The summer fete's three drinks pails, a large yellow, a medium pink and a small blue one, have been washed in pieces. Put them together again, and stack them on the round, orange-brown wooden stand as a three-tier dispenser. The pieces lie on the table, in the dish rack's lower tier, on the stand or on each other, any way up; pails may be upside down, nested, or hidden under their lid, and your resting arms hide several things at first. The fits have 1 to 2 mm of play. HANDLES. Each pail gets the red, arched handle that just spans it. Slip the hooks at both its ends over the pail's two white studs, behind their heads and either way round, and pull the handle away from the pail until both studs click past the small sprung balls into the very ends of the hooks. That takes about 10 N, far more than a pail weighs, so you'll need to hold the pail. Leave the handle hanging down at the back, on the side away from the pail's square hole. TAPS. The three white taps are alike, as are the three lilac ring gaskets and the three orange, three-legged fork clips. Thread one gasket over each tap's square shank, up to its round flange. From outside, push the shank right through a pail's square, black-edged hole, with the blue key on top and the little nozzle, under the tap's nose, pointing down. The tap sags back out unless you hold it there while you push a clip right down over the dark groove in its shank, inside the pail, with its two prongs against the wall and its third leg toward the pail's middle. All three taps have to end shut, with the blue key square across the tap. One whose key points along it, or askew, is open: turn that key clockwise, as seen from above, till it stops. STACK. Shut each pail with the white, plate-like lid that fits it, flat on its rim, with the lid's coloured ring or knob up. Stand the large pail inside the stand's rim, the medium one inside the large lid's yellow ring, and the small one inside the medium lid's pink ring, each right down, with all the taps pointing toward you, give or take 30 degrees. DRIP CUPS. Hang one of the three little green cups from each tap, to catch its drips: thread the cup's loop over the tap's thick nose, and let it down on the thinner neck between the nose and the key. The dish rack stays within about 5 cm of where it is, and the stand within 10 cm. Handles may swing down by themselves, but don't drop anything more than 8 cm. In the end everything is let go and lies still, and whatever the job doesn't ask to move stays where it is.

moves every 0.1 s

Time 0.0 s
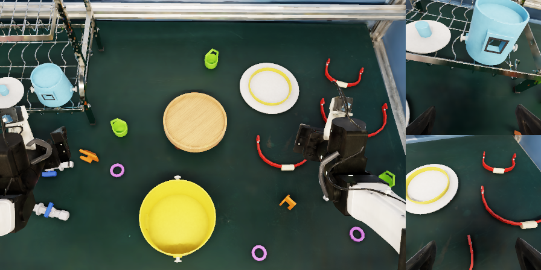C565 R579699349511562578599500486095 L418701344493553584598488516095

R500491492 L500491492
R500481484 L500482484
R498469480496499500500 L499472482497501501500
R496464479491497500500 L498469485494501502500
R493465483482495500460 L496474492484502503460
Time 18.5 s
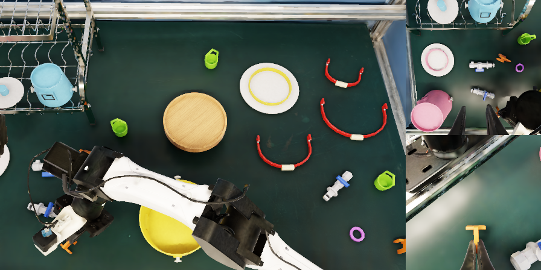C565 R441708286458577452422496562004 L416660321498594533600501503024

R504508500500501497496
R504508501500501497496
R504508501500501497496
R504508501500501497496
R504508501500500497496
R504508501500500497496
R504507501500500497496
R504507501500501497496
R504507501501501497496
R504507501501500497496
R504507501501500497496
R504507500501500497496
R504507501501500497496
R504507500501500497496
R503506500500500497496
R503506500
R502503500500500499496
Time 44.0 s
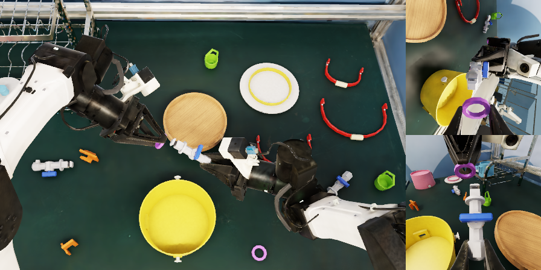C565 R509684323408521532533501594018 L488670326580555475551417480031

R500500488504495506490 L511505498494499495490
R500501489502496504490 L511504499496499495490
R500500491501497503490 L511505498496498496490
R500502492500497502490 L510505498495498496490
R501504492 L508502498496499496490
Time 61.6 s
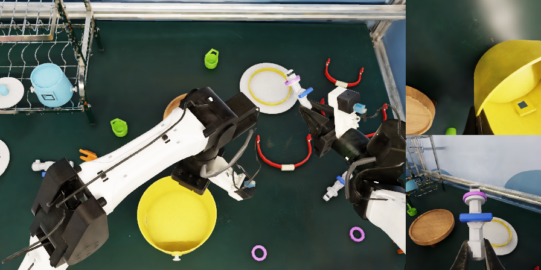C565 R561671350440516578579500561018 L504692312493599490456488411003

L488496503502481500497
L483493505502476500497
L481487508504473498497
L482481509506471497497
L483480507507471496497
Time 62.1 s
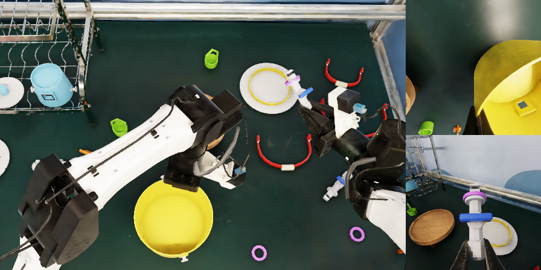C565 R561671350440516578579500561018 L498693313492599488483487402003

L484482506506471496497
L484485505506470497497
L484487506506470497497
L484488506506470496497
L484487505506470496497
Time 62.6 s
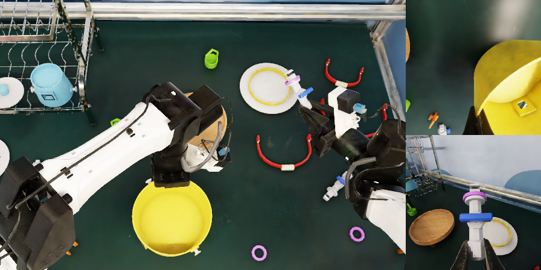C565 R561671350440516578579500561018 L491691313494599489514490402003

L484487506506470496497
L484487505506470496497
L484489504506470496497
L484489504506470496497
L485490504506470495497
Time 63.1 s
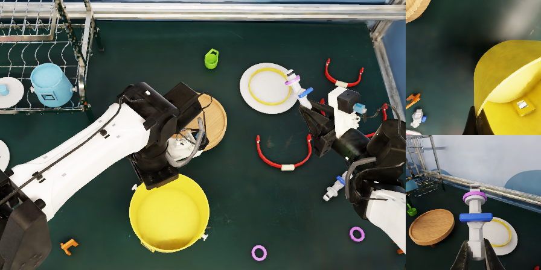C565 R561671350440516578579500561018 L484690313496599490548493412003

L485490504506470495497
L485491503506470495497
L485492503506470495497
L486493502506470495497
L486493502506470495497
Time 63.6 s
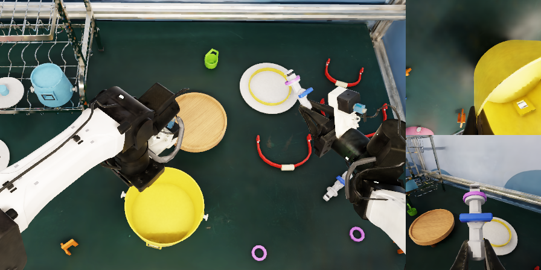C565 R561671350440516578579500561018 L475689312499600492578496437003

L486493502506470495497
L487494503506470495497
L487495502506470495497
L487496502506470495497
R486507497498497500490 L487496501506471495497
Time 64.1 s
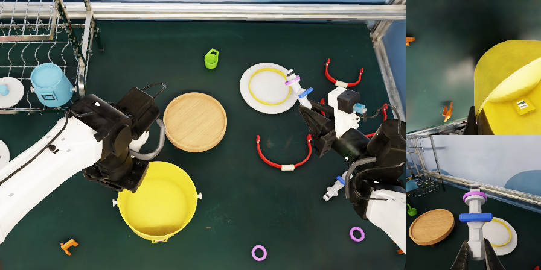C565 R561671350440516578579500561018 L468689310501600494595498468003

R473514495496495499490 L488496502506472494497
R473515495496495499490 L492496504506478494497
R469522492494494498490 L494496504506480495497
R469529490492495497490 L495497504506482495497
R463536487490494497490 L494498503506481495497
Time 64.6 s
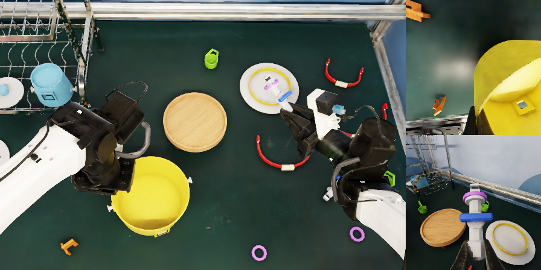C565 R549672348433517572573499568018 L464690308502600495600497493003

R472534488490495497490 L495497504506485495497
R475537487490496497490 L495496504506485495497
R473537484490496496490 L495497503506484495497
R466541480489493495490 L493498502506482496497
R474533483491495496490 L495497504506485496497
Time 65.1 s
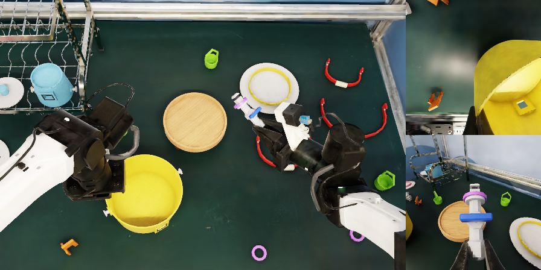C565 R536680342427524564566501575018 L460691306503600496599497512003

R477533482491496495490 L495497505506485496497
R476536479491495494490 L494498505507484496497
R469540474490493493490 L492499503507482496497
R478537478490495494490 L494498504507486496497
R480536476491495493490 L495498505507485496497
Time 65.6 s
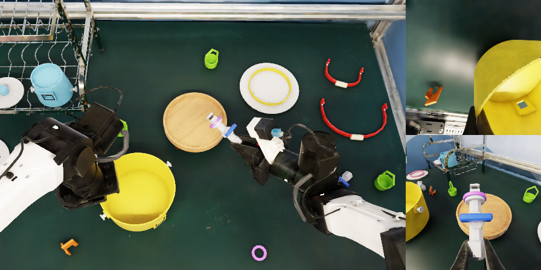C565 R526686335422530556559502581018 L457692304504600497596497527003

R480537474491495492490 L495499505507484496497
R474541468490493491490 L493500504506482496497
R482537473491495492490 L494499505506485496497
R485537472491495491490 L494499505507485496497
R485537469492494490490 L495500504507484496497
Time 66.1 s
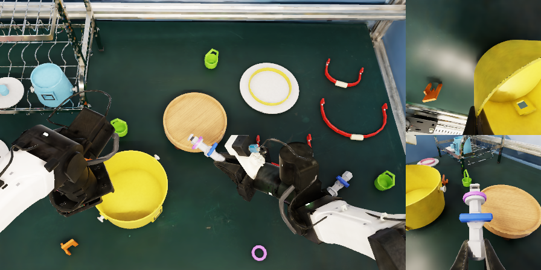C565 R516693326420538547551501586018 L454693302505600499589496545003

R480540463491492489490 L493501503507483496497
R487538468491494490490 L495500505506486496497
R490538468492494490490 L496500506507486496497
R491537466493494489490 L497501507507487496497
R489538462493493489490 L496501505507487496497
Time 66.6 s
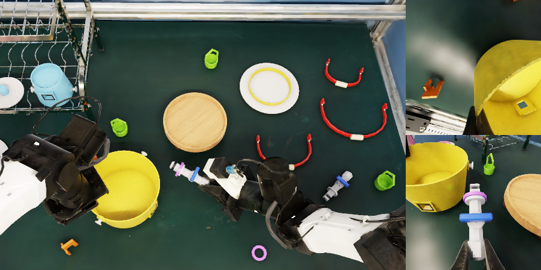C565 R508701315419546536541501591018 L452694300506600500581495559003

R492534466494494489490 L496501506507488496497
R497532472494495490490 L498503508507491497497
R499529476495496490490 L500505509507493497497
R500528477495496490490 L500506509506495497497
R501527478495497490490 L500505509506496497497
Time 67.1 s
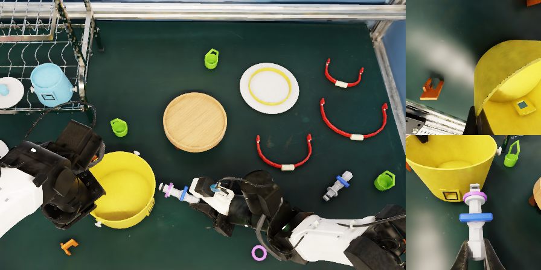C565 R504706307419551529533499594018 L450697299507600501575494565003

R503526480495498491490 L500504510507496497497
R505524484495499492490 L501503510507497498497
R504522487494499492490 L501504509507498498497
R502520489494499491490 L501505509506498498497
R498518490494499490490 L500506508506498498497
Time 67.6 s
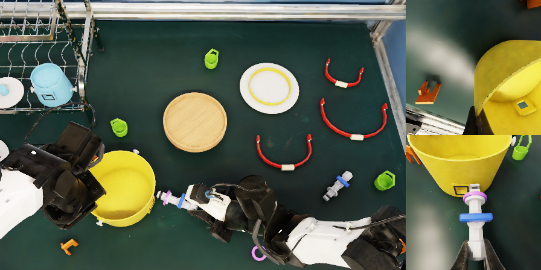C565 R503708304421556527532500595018 L451698300508600503574492566003

R496515493495499491490 L500507507505499499497
R498513495496500492490 L499506506505499499497
R502514494496500494490 L499505505504499499497
R502513494496500495490 L499504504504499499497
R502512494497500496490 L499504504503499499497
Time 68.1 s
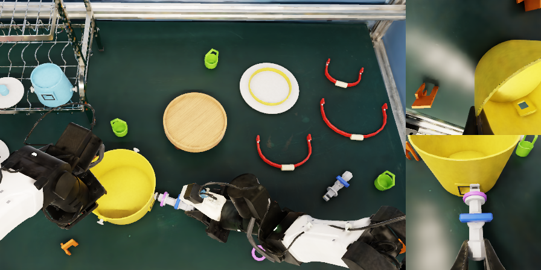C565 R502709304423559526532500595018 L451699301508600504574491567003

R502512494497500496490 L499504504503499499497
R502510495497500496490 L499504503503499499497
R502507497498500497490 L499503503
R501504499 L499503503
L500503503
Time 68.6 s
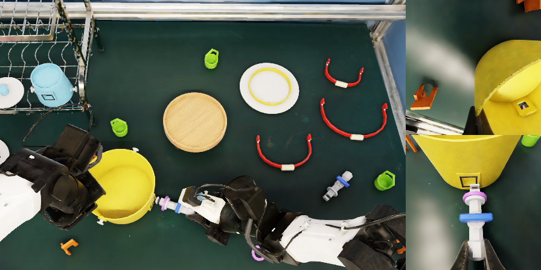C565 R503712303426563524531501595018 L451699301510599506574489567003

L500502503
L501502503
L501502503
L501502503
L501502503
L501502503
R499498497 L501502503
R498497494500501500490 L501502503
R498496492500502499490 L501502503
R500495493500503499490 L501502503
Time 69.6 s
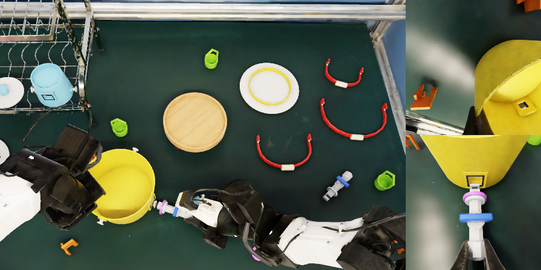C565 R501712300426564523531500595018 L451699301510599506573489567003

R502494497500503500490 L501502503
R503496500500503500490 L501502503
R501498501 L501502503
R499498502 L501502503
R498497502 L501502503
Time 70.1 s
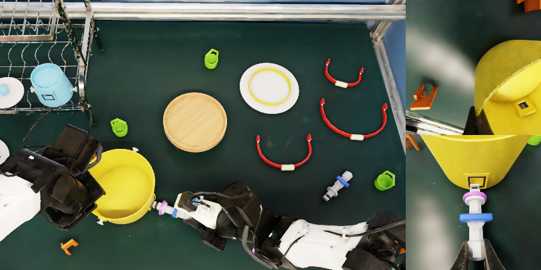C565 R501711300427564525532500595018 L451699301510599506573489567003

R498497502 L501502503
R499498501 L501502503
L501502503
L501502503
L501502503
L501502503
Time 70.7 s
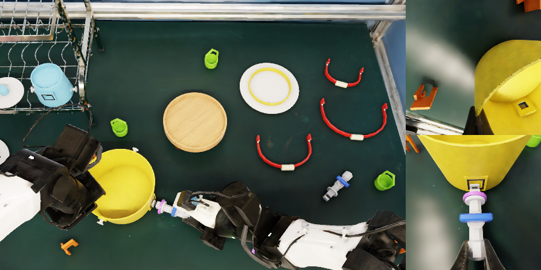C565 R501711300427564525533500595018 L451699301510599506573489567003

L501502503
L501502503
L501502503
L501502503
L501502503
L500502503
R498499501 L501502503
R496499503 L501502503
R492499504 L500502503
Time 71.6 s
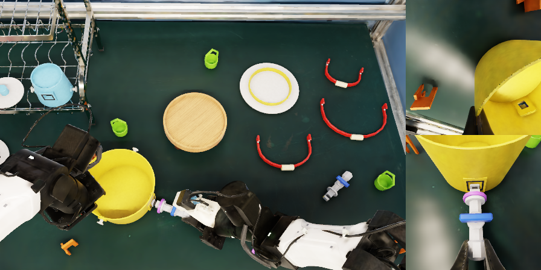C565 R500710301427563526533500594018 L451699301510599506573489567003

R491501504 L501502503
R493503503 L501502503
R493502503 L501502503
R492502503 L501502503
R490502504 L501502503
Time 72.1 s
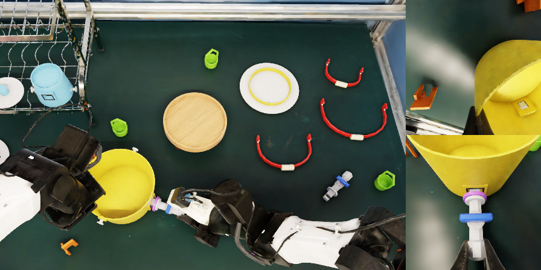C565 R497710302427564526533500594018 L451699301510599506573489567003

R491501504 L501502503
R495502503 L501502503
R497502501 L501502503
R498501501 L501502503
R498501501 L501502503
R498501501 L501502503
R498501501 L501502503
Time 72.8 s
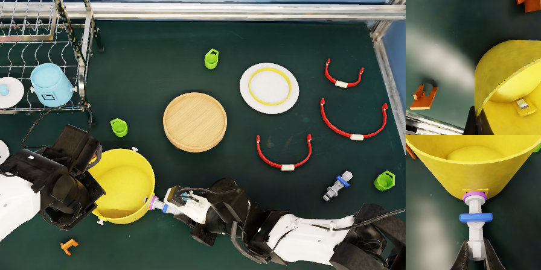C565 R496711302428564526533500594018 L451699301510599506573489568003

R498500501 L501502503
R498500501 L501502503
R498500500 L501502503
L501502503
L501502503
